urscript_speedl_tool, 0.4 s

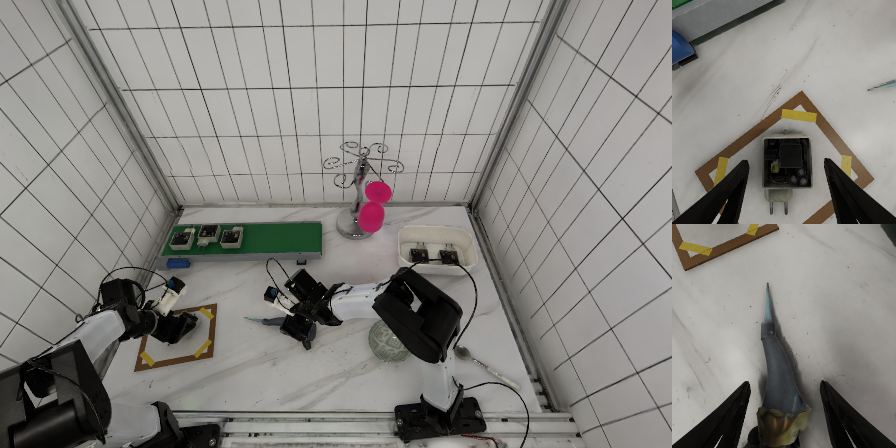R -146 829 395, -56 81 19, 33 0 94, 71. L -445 804 383, 23 86 46, 90 0 -43, 78. Camera 860, -2 74 67, 100 2 0

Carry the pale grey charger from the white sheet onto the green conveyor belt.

speedl(in_tool([0.066, 0.005, -0.121, -0.01, -0.04, 0.04]), a=5) # right
rq_move(58) # right
speedl(in_tool([-0.027, -0.003, 0.049, 0.00, 0.00, 0.00]), a=5) # left
rq_move(43) # left
